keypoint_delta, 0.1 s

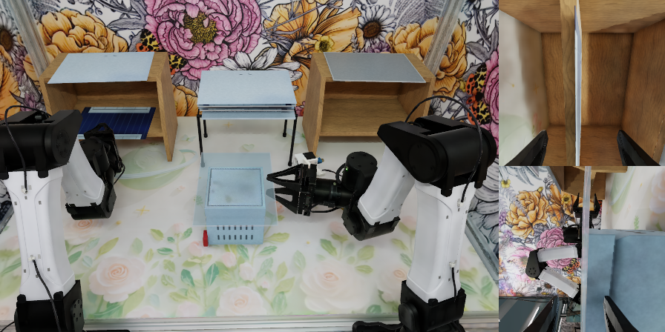R 61 532 540, -98 1 18, 1 100 1, 42. L -366 552 731, -23 2 97, -1 -100 2, 71. Camera 664, 1 66 75, 100 -2 0

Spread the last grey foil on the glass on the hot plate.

R514500497501497503501506503 L500500500500504500500495500
